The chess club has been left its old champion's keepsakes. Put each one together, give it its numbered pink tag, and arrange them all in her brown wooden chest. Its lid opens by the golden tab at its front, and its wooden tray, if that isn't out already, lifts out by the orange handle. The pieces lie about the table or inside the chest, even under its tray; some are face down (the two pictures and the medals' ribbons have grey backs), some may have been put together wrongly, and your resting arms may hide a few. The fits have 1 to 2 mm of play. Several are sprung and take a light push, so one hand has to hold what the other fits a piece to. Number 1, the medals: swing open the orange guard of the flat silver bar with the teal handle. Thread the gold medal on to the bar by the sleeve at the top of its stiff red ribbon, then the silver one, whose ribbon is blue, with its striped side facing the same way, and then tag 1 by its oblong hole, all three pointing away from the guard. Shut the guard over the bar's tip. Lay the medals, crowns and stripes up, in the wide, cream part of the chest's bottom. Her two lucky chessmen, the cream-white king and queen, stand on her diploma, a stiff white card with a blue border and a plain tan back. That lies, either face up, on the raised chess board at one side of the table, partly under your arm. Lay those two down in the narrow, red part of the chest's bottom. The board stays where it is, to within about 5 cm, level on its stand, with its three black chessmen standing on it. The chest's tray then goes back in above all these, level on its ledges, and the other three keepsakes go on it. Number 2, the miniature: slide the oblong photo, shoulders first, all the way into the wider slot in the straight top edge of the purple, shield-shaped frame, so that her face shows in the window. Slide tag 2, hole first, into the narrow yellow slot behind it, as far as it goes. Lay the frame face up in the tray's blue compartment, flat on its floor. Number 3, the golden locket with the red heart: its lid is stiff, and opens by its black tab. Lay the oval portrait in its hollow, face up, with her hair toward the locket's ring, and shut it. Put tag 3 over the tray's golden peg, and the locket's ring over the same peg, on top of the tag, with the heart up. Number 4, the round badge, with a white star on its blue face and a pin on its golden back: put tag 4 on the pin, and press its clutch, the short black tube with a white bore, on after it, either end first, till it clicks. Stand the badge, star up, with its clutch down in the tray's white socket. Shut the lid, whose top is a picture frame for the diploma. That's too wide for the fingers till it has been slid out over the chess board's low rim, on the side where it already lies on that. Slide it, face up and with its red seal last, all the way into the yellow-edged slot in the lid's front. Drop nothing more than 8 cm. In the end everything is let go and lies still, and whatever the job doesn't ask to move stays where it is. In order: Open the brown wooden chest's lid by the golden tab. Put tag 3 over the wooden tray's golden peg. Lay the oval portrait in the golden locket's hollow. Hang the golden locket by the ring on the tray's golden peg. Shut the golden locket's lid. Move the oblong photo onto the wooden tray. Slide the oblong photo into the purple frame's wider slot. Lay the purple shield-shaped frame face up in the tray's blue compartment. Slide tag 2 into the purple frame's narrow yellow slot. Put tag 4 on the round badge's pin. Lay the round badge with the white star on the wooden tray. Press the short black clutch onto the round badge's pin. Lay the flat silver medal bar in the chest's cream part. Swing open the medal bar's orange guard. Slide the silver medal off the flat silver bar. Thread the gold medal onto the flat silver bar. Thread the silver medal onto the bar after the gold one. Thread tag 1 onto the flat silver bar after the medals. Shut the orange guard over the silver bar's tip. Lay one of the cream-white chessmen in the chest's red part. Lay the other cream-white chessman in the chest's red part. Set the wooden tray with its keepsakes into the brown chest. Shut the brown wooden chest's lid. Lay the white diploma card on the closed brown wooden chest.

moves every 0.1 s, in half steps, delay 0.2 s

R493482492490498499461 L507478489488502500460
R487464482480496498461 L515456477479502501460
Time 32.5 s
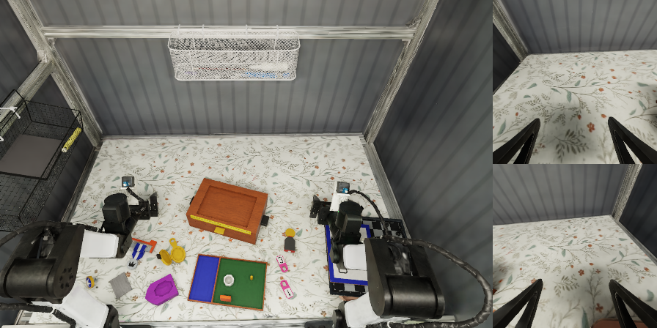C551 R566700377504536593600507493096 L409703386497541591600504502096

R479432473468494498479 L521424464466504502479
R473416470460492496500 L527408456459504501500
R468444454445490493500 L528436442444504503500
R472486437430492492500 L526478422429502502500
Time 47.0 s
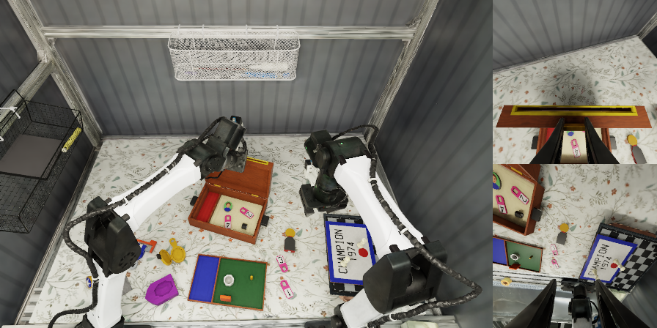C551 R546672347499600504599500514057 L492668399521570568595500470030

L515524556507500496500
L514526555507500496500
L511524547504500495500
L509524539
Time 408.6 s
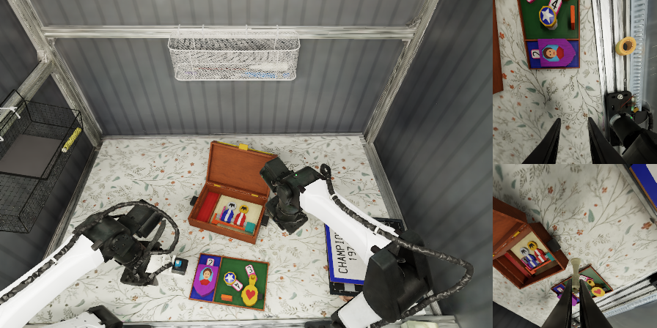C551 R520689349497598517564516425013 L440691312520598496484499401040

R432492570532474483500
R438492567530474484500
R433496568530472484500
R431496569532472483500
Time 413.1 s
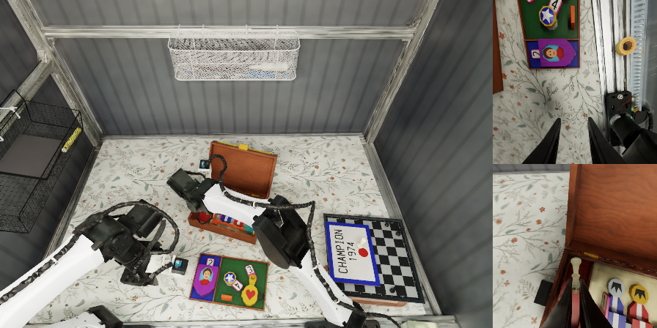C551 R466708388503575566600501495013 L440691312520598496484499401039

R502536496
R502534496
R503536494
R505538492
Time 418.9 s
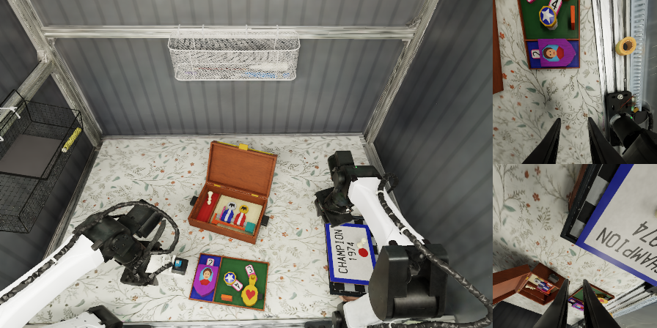C551 R557691351486598512529516406022 L440691312520598496484499401039

R560474448483514522500
R557472455484514521500
R553476457484512521500
R530484464487504517500
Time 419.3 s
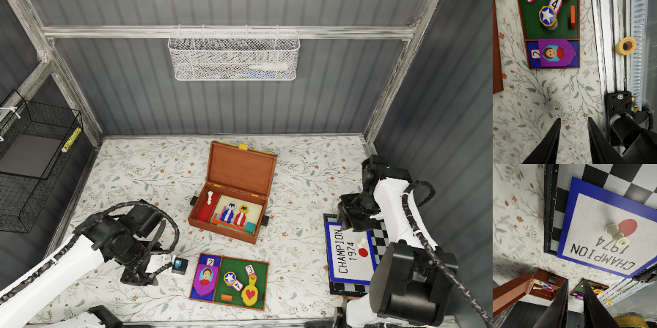C551 R570689345479597508514511402022 L440691312520598496484499401039

R520484467489502516500
R518484471490502515500
R519484473490504515500
R518486475491504512500
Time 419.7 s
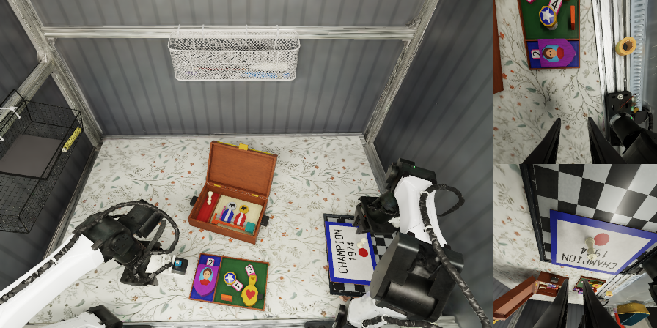C551 R578687342474596504506506400022 L440691312520598496484499401039

R509486476491502512500
R507486480493500511500
R505486481494500510500
R505486481494500510500
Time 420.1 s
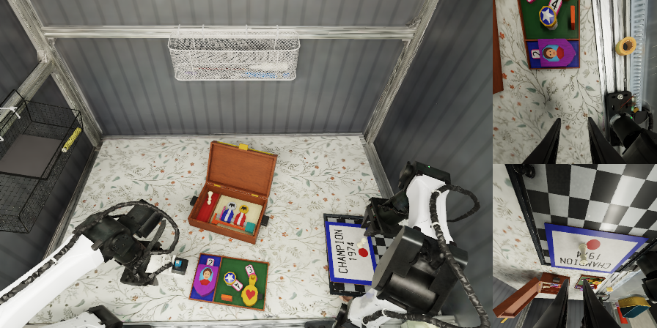C551 R582687340471596502502503400022 L440691312520598496484499401039

R505486481494500510500
R501486483494500510500
R496488486496498509500
R490490487496498509500
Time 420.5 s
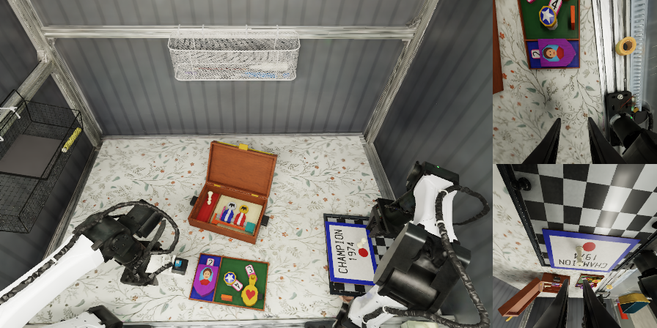C551 R585686339469595502499501400022 L440691312520598496484499401039

R488490488498498508500
R489490490497498506500
R489490490497498506500
R490490492499498505500
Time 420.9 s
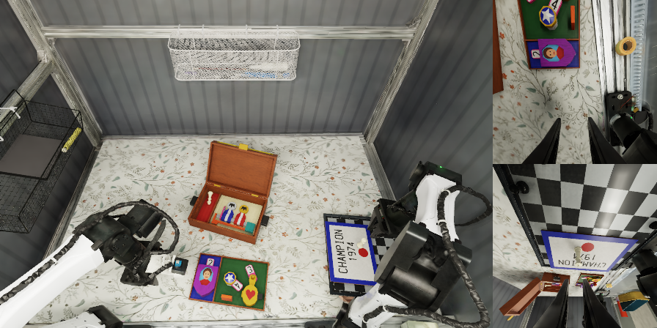C551 R585686338468595501499501400022 L440691312520598496484499401039

R493494492
R497498495
hold
hold
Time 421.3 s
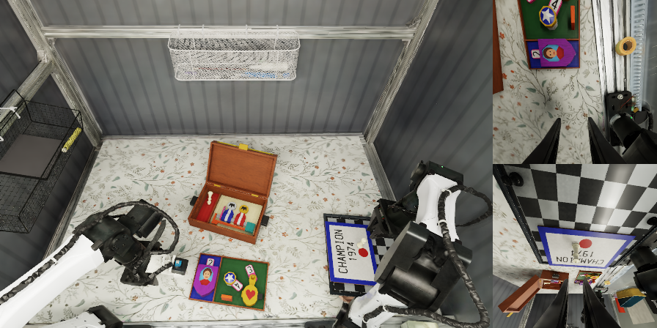C551 R584685337466594500500500400022 L440691312520598496484499401039

hold
hold
R496514500500500500510
R494530501500500500510
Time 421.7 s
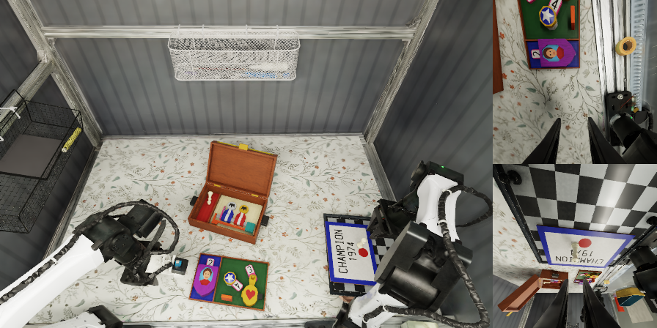C551 R584685337466594500500500400022 L440691312520598496484499401039

R493530500500500500506
R493534500
R496532505
R496528505
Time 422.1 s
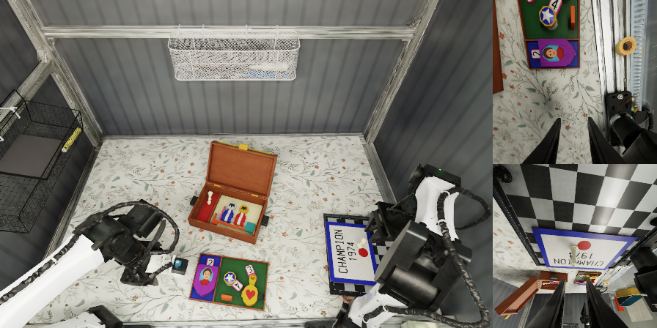C551 R583688337465594499500499400031 L440691312520598496484499401039

R496526505
R496524505
R495524503
R495524503
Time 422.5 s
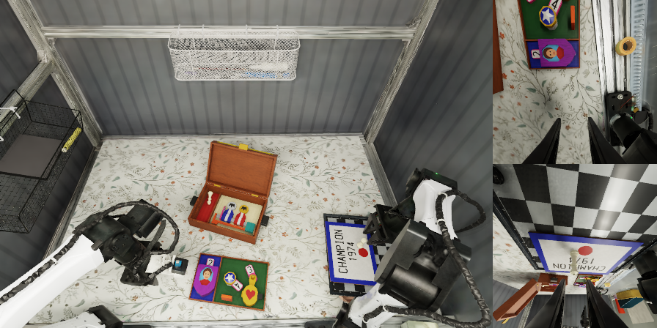C551 R583692337465594500500500400031 L440691312520598496484499401039

R495524503
R494526501
R494522501
R494516501
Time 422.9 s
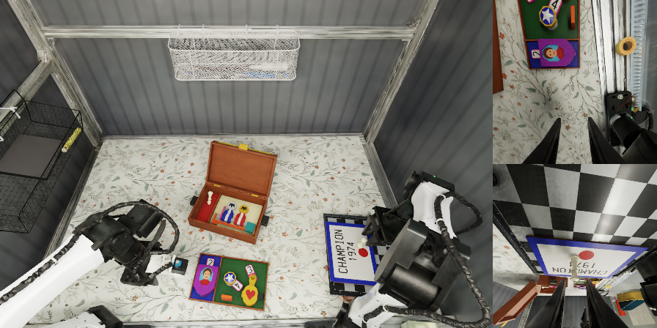C551 R583694337465594500500500400031 L440691312520598496484499401039

R495510503
R494510501
R493510500
R493510500
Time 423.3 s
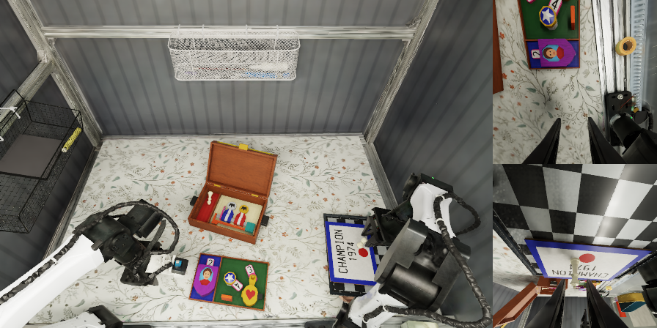C551 R583695337466594501500501400031 L440691312520598496484499401039

R493508500
R497504502
hold
hold
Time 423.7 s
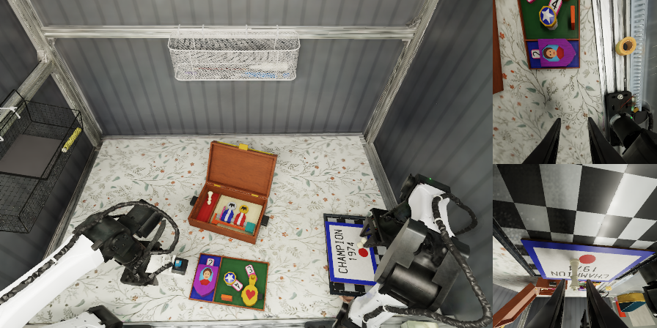C551 R583696337466594500500500400031 L440691312520598496484499401039

R499500498499500498495
R499500498500500500495
R499500498500500500495
R502498499500500500495
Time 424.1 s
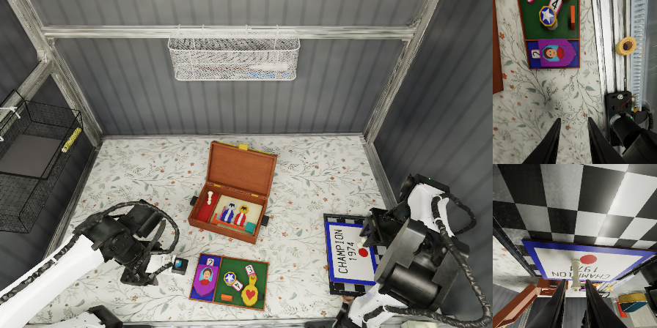C551 R582696337466594500500500400027 L440691312520598496484499401039

R502498499500500500495
R502498499500500500495
R502498499500500500495
R502498499500500500495
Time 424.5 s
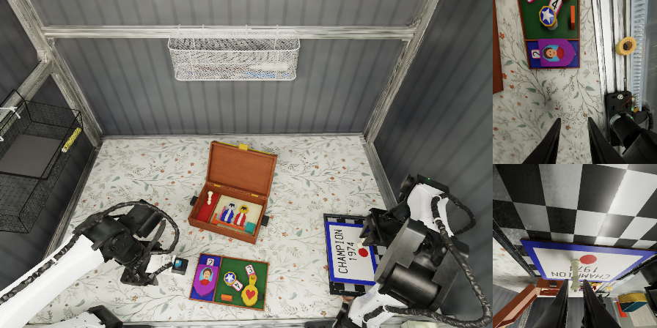C551 R582696337466594500500500400021 L440691312520598496484499401039

R502498499500500500495
R500498500500500500495
R500498500500498500495
R500498500500498500495
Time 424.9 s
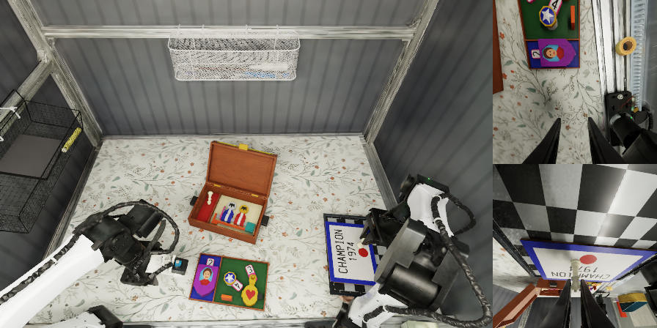C551 R582696337466594500500500400014 L440691312520598496484499401039

R500498500500500500495
R500498500500500500495
R500498500500500500508
hold
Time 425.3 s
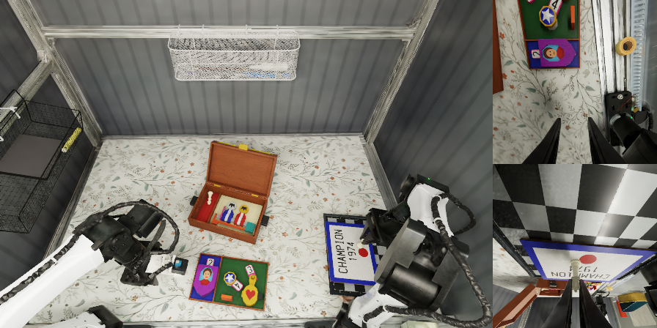C551 R582696337466594500500500400012 L440691312520598496484499401039

hold
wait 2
R501484502
R501468502
R483454507504494495500
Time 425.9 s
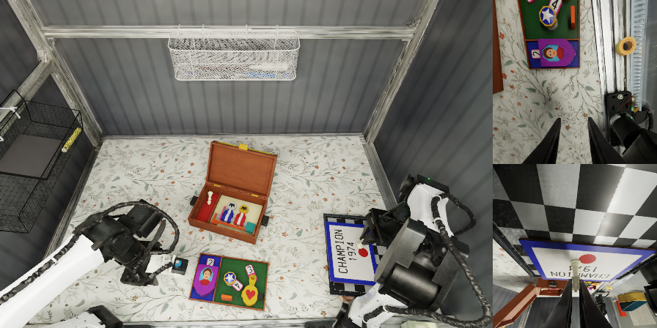C551 R582696337465594499500499400012 L440691312520598496484499401039

R462448511505488492500
R435460513507480489500
R422470518511478487500
R422484521510478485500
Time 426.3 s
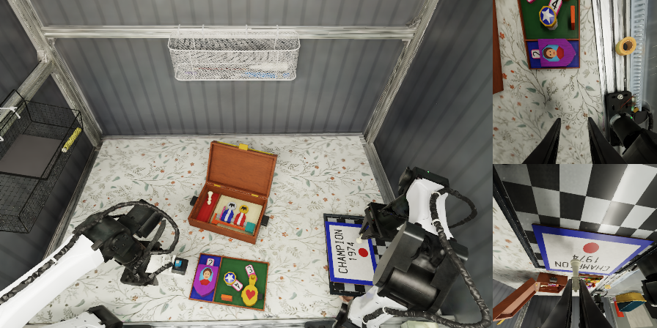C551 R577689340468595500507503400012 L440691312520598496484499401039

R423494523511480484500
R426500525510480482500
R428502528513482483500
R431502532515482482500
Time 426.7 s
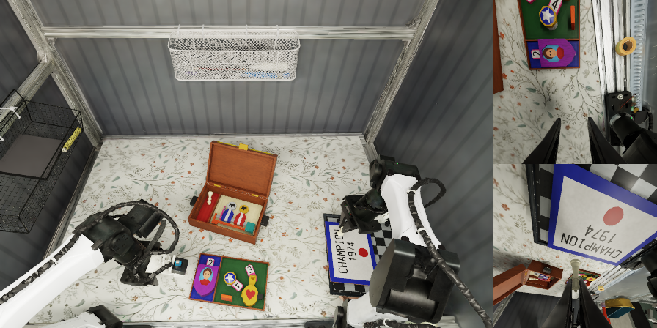C551 R562686342473596500525507403012 L440691312520598496484499401039

R431502536518482480500
R430500539518482480500
R430498544521484481500
R432498550524484481500
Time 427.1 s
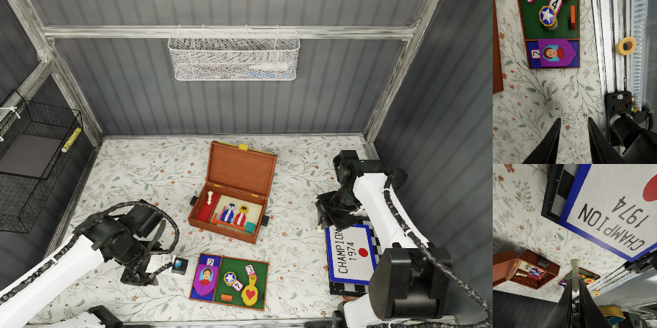C551 R548686344480598500541509409012 L440691312520598496484499401039

R430500555524484481500
R429506556521482481500
R425506558522482482500
R424506557524482481500
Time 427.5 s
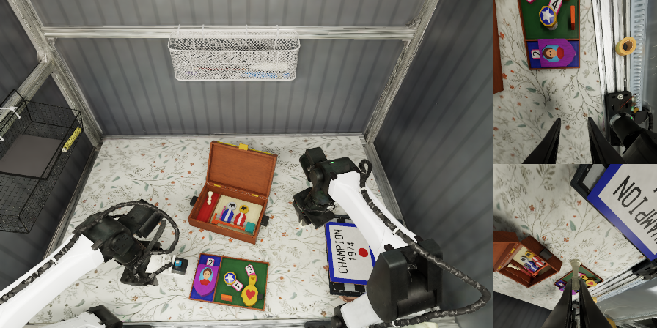C551 R535686348487599505554512417012 L440691312520598496484499401039

R424506557525480483500
R422506558525480483500
R422508558525480483500
R420512557525480483500
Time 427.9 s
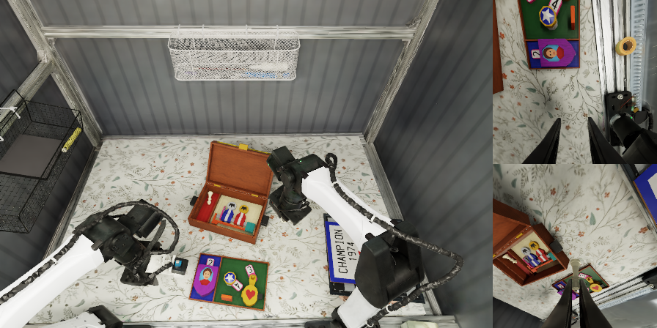C551 R522687353493599510567512427012 L440691312520598496484499401039

R419512555525478483500
R420512557525478483500
R420514557526476485500
R419514555526474485500
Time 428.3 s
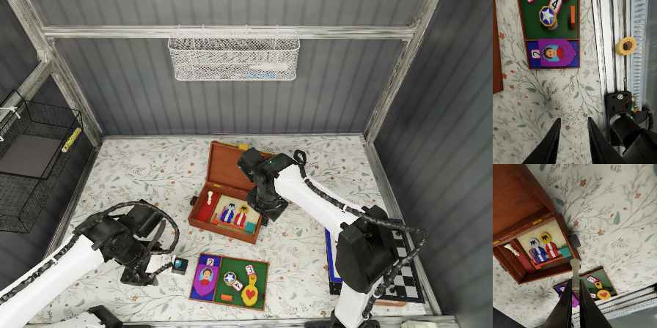C551 R508689357499599516577511438012 L440691312520598496484499401039

R418516553525472483500
R414516555527472482500
R413518554527472482500
R417520552527472482500
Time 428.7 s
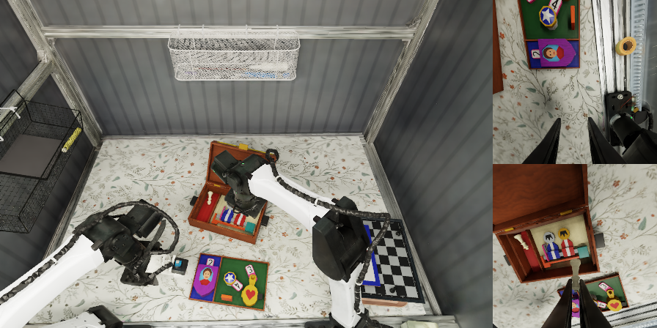C551 R494692362502597523586510450012 L440691312520598496484499401039

R446514542520480486500
R447514541520480486500
R441516542521478485500
R427518546523474484500
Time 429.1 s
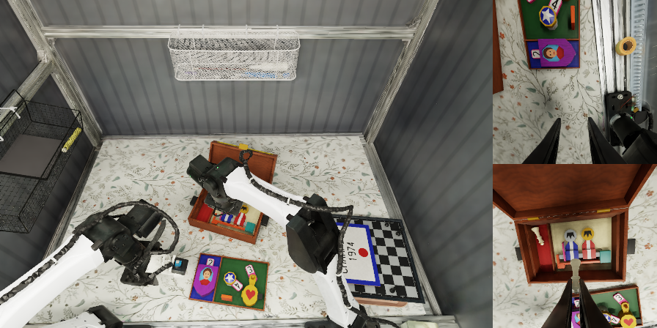C551 R483695366504595530592508462012 L440691312520598496484499401039

R440520533519478484500
R454520528516482484500
R466514529515486486500
R466510532516486488500
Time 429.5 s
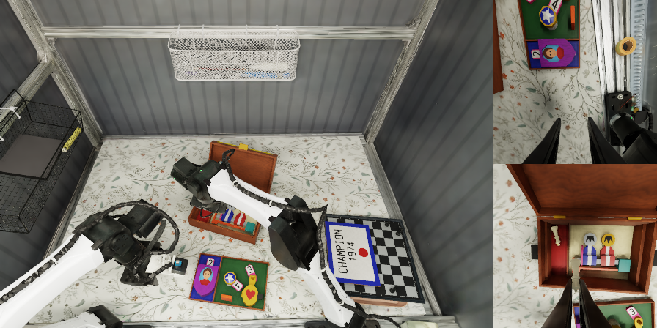C551 R473698370505593536596505474012 L440691312520598496484499401039

R469512526516488488500
R473514521513488487500
R476512519512490488500
R479510519511492491500
